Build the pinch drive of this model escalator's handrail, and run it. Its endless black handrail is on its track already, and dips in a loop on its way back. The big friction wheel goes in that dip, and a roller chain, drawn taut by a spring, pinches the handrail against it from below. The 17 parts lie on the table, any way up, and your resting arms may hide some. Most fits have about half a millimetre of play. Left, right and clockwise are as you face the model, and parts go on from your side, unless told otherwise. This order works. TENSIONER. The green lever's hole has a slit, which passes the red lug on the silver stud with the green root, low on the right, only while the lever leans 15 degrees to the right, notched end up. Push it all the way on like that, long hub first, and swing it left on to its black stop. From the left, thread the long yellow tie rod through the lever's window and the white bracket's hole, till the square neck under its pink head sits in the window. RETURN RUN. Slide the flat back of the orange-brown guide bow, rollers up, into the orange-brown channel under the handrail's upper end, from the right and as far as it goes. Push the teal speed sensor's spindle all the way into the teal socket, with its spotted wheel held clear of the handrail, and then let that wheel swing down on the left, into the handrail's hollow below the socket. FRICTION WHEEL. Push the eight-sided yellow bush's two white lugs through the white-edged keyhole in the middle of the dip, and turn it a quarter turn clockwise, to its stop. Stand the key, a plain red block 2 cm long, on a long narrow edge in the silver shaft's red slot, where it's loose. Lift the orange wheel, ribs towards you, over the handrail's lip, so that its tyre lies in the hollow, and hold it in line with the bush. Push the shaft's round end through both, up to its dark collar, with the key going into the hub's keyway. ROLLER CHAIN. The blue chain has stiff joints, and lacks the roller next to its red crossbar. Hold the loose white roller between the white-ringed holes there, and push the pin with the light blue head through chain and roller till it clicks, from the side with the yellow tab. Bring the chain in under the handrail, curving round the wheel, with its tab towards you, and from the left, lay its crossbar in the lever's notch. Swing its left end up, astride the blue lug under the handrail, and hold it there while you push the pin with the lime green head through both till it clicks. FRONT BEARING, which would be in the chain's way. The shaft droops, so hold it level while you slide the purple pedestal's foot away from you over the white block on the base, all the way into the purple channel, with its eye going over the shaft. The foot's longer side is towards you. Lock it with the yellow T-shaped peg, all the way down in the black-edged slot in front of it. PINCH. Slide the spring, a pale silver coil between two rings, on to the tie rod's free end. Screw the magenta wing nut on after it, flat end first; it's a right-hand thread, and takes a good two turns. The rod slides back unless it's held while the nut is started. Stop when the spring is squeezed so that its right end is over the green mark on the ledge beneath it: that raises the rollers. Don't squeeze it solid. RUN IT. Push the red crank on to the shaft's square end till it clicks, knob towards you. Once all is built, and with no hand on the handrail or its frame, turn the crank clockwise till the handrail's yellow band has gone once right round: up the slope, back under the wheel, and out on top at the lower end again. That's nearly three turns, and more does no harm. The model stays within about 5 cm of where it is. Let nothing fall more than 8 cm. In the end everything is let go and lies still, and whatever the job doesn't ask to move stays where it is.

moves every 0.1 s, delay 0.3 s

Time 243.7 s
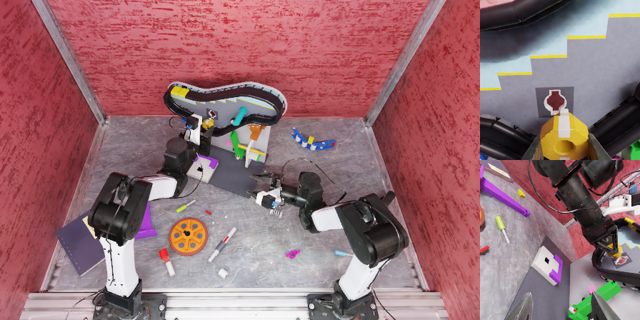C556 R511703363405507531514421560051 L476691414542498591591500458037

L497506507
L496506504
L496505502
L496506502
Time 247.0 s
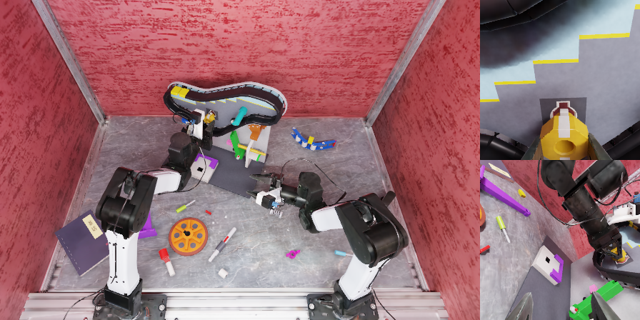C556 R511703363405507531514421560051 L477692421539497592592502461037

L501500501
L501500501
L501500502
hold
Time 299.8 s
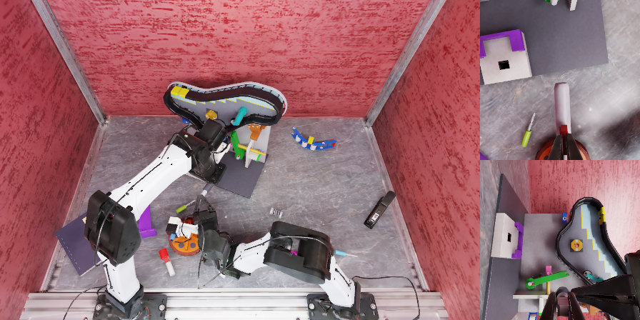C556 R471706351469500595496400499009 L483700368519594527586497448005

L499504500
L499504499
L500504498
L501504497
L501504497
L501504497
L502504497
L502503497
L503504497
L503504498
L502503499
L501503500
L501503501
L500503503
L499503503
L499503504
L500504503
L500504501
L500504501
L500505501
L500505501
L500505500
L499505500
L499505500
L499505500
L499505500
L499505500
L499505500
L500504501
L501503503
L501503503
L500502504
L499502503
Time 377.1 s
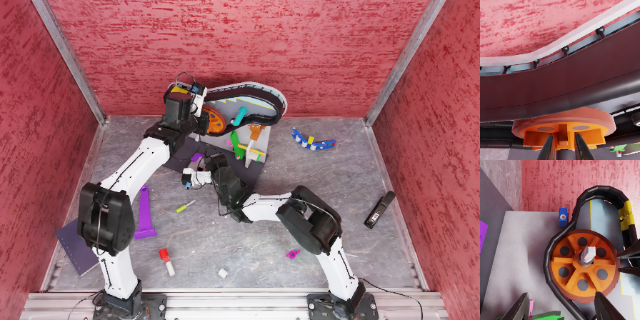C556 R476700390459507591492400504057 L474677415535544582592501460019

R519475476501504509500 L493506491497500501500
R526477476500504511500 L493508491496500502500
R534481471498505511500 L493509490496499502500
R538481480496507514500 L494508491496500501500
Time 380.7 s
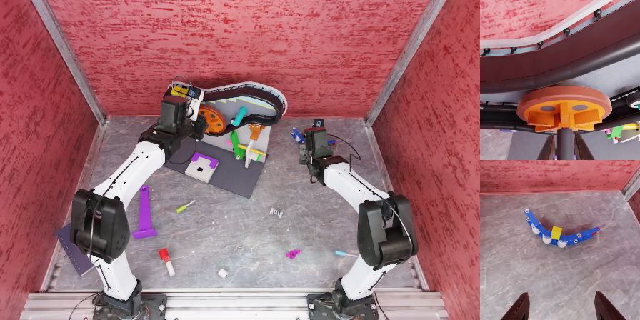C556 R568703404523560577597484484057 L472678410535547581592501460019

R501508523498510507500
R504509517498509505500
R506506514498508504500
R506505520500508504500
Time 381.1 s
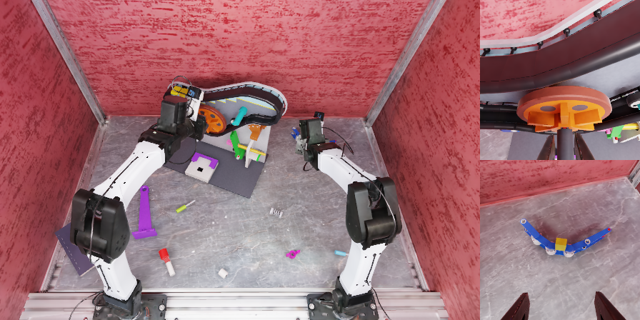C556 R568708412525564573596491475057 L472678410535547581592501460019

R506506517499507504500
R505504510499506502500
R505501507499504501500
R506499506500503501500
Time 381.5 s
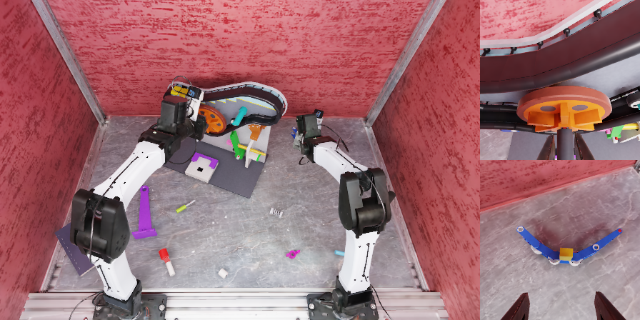C556 R568713420527566570595496468057 L472678410535547581592501460019

R506499507
R507499507
R505499508
R504498508
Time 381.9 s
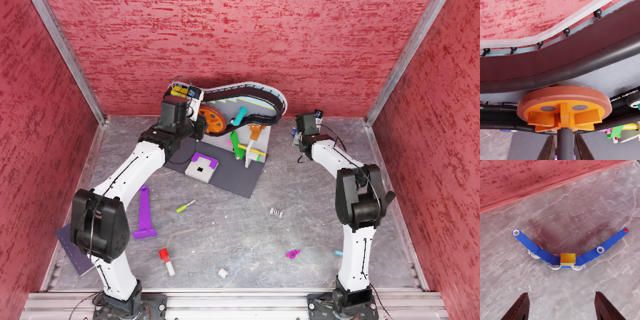C556 R569716422528568568594497465057 L472678410535547581592501460019

R503497509
R502494508
R502491507
R502490506
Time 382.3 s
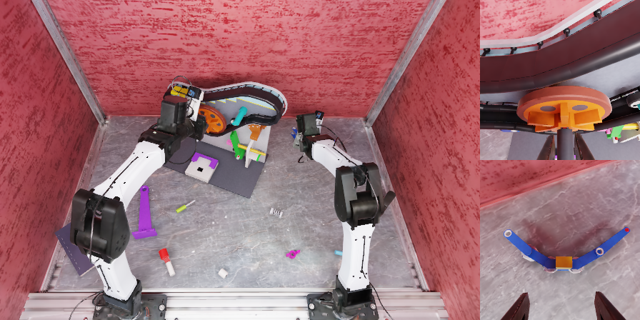C556 R570719423528568567593496464057 L472678410535547581592501460019

R501490505
R501490504
R501491504
R501492503
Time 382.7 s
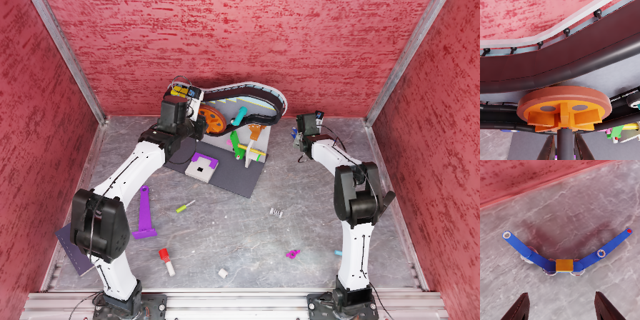C556 R570720424528568567593497464057 L472678410535547581592501460019

R501495501
hold
R501501498
R501501498
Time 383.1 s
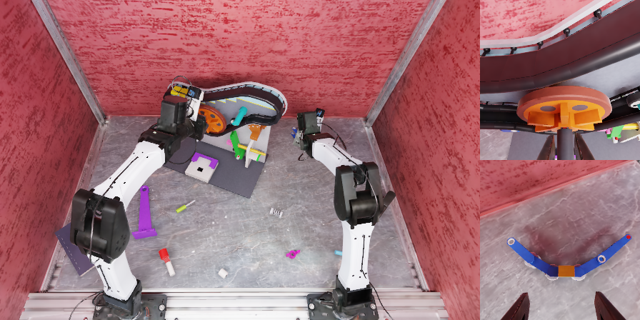C556 R570718426528567569593498464057 L472678410535547581592501460019

hold
hold
hold
hold
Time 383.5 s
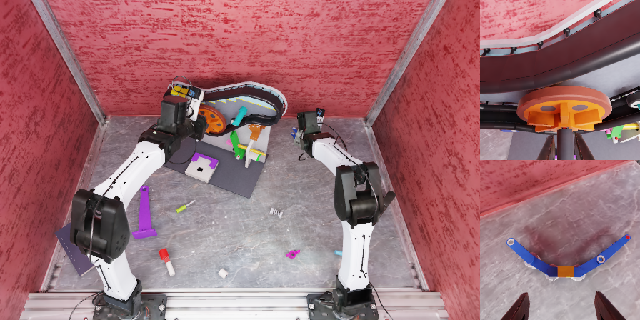C556 R571718426528567568593498464057 L472678410535547581592501460019

hold
R501501501
R502504503
R503506505
R503510507500501500500
R504514509
R504516511
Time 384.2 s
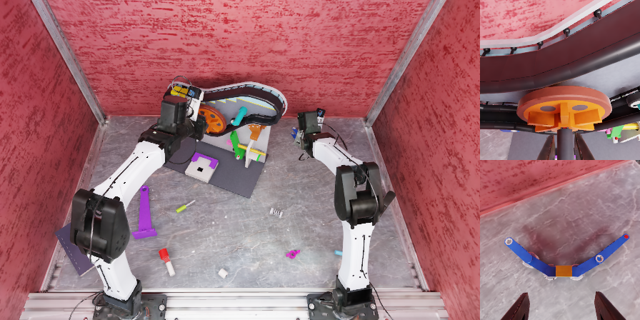C556 R571718425529568568593497463057 L472678410535547581592501460019

R505515512
R504512513
R503509512
R500505510
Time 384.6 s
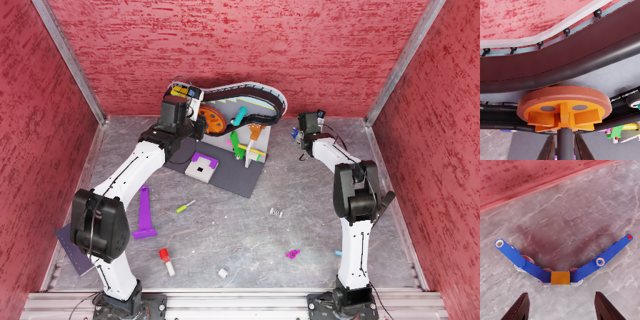C556 R573721427529568567593497462057 L472678410535547581592501460019

R500504509
R500505510
R501506510
R501508510
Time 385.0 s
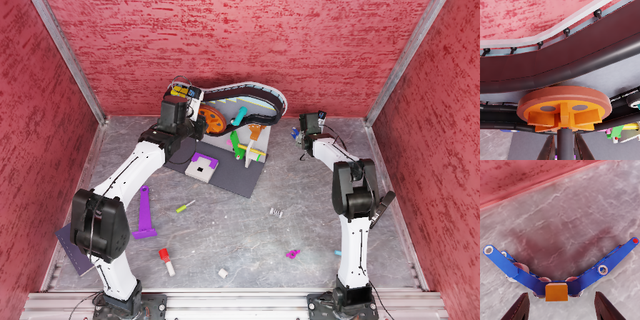C556 R574725429530569566592497461057 L472678410535547581592501460019

R501507508
R499504507
R498502505
R498501505
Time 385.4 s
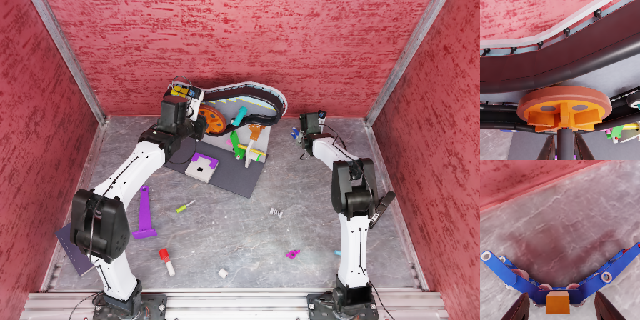C556 R575726431530568567592498461057 L472678410535547581592501460019

R498502504
R498502504
R499502503
R499502502
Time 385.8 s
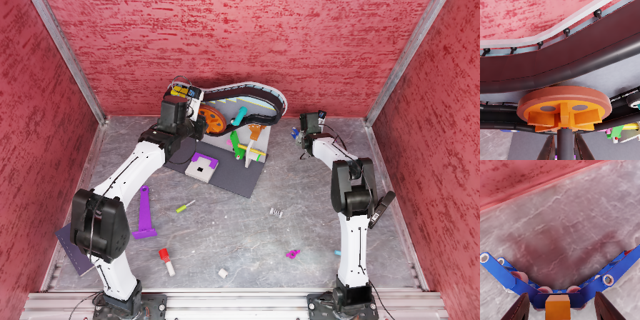C556 R575727432530568567592498461057 L472678410535547581592501460019

hold
hold
R500500500500501499460
R500500500500501499460
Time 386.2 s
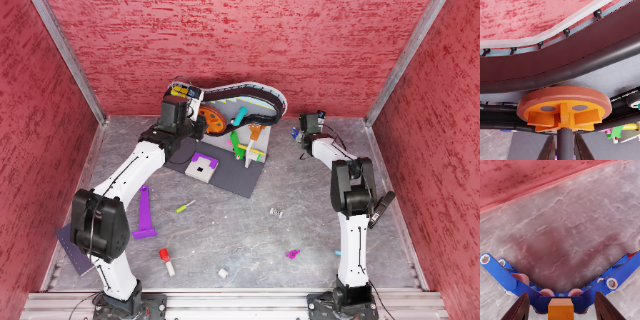C556 R575727432529568567593498462057 L472678411535547581592501460019

R500500500500501499462
R501500499500501499482
R501500499499501499484
R502500499500501499484
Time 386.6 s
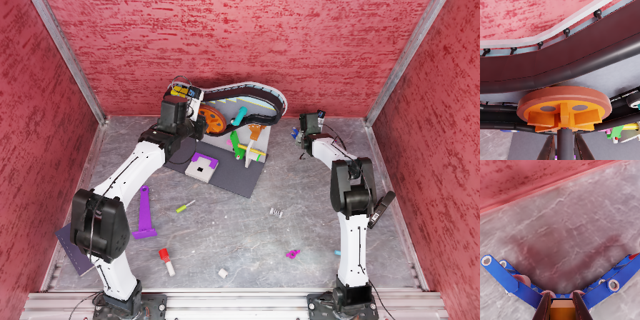C556 R575727433529567568593498463018 L472678411535547581592501460019

R502500499500501499484
R502500498
R501500498
hold
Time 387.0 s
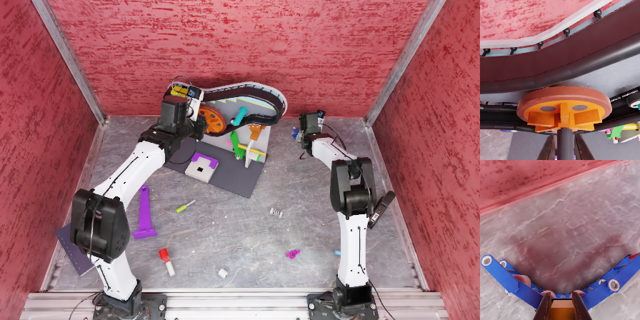C556 R575727433529567568593497462017 L472678411535547581592501460019

hold
hold
hold
hold
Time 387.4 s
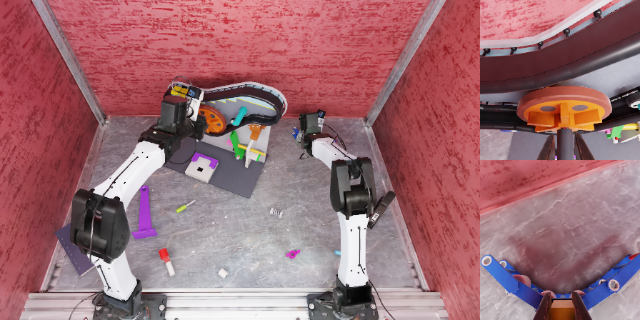C556 R575727433530567568592497462017 L472678411535547581592501460019

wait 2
R500490499 L512502491498503503540
R500480500 L524504483496506505540
R500476500 L526505481495507506522
R500468500 L533505474494509508500
R499461502 L532504471494510509500
R499455503 L531504468493510510500
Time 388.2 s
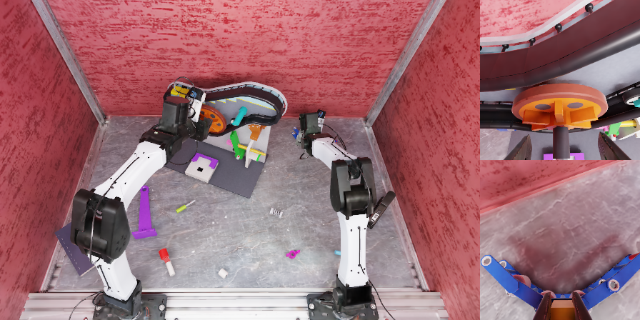C556 R575727433531568567592496462017 L475679409536549579591502458059

R499452504504500501490 L530507465492511511500
R499452503504500501490 L528508463492511512500
R499454502504500501490 L524509464493511512500
R499457502505499501490 L522513462493512513500
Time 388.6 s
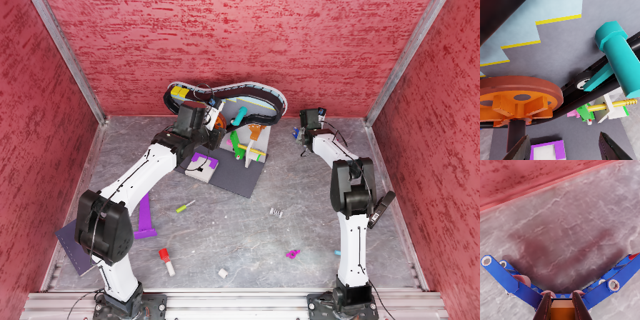C556 R575724432531570564592494462017 L486681401541556572585505447060

R499459501505499501490 L520514461493513513500
R498460502505499501490 L517511464493512512500
R498464503505499501490 L516511462493513512500
R498466504505499501490 L516512461493513512500
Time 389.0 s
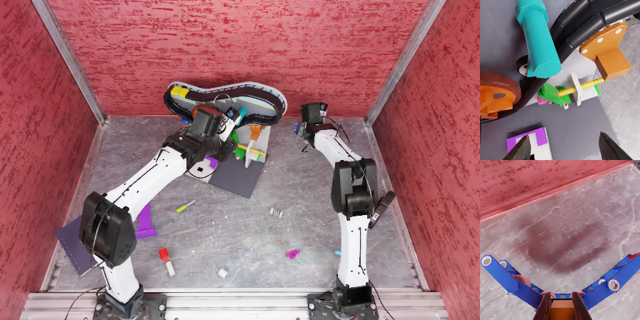C556 R575718432531570564592494462017 L495685390544565562576510436060

R498469504505499501490 L513513464494512512500
R497469504506499501490 L512515461493514512500
R497470505506499501490 L511516460493515513500
R498470505506499501490 L509515465494513511500
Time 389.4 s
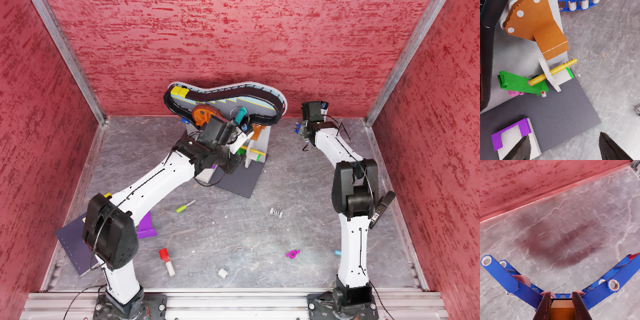C556 R575717432531571564592494462017 L502689380545573552565513425060

R499472505506499501490 L509516461493514512500
R498479503504499501490 L508518458492515513500
R498491502 L505517463493513512500
R498502501 L504519460492515512500
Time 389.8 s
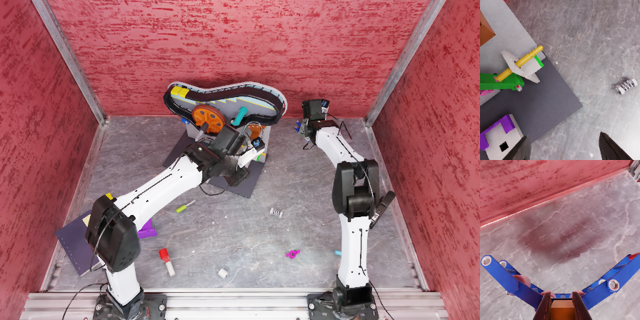C556 R575713432531569565592495462017 L506693370544580542553515416060

R499509499 L503520458492516513500
R499509499 L501518462492514511500
R499509499 L500521457491516512500
R499508499 L498522454490517514500
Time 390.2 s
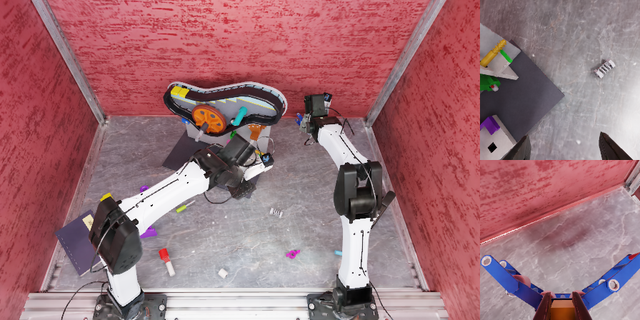C556 R575707433530566568592497462017 L509697360541585532539516409060

R500508500 L496521460491514512500
R500507499 L494522455490516514500
R500507499 L491523453489518515500
R500507499 L491519460491514513500
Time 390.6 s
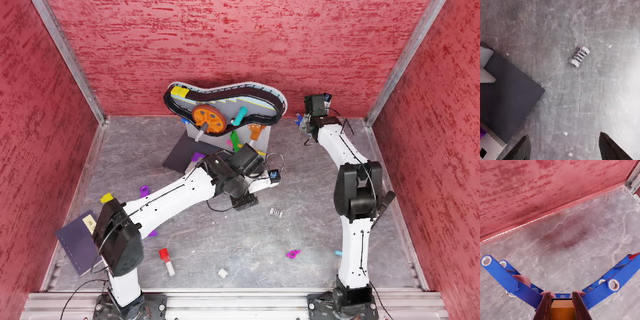C556 R575707433530567568593497462017 L512700350537590523523515404060

R501507500 L488521457490516514500
R501507500 L485521455489518515500
R500507500 L482522450488521517500
R500506499 L480523447487523518500
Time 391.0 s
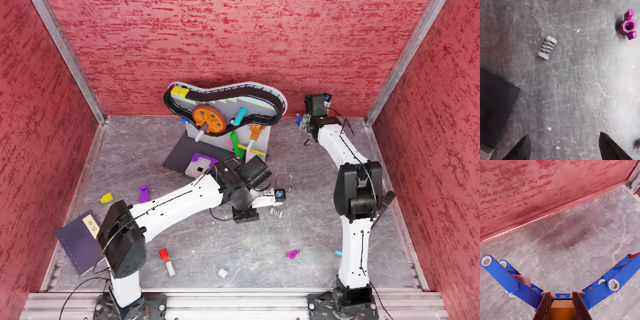C556 R575707433529567568593497462017 L512704340531594513507511401060

R500505499 L475522449487523518500
R500503499 L471521452487523518500
R500502500 L468519456487523518500
L466518458487523518500
